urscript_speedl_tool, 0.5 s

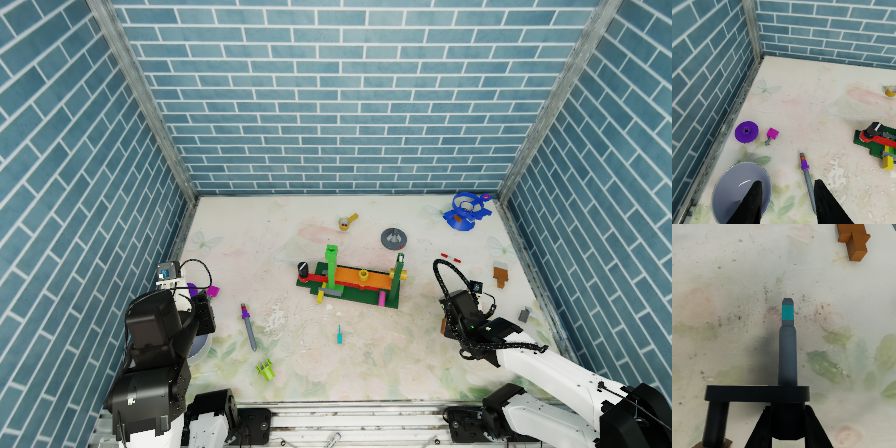R 345 837 359, 29 79 54, 94 -12 -32, 22. L -282 609 311, -18 52 84, 98 -1 21, 38. Camera 903, 1 77 64, 100 -1 0

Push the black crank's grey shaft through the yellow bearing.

speedl(in_tool([0.188, -0.015, -0.050, 0.41, 0.36, -0.83]), a=5) # right
rq_move(234) # right
speedl(in_tool([0.000, 0.000, 0.000, 0.00, 0.00, 0.00]), a=5) # left
rq_move(153) # left
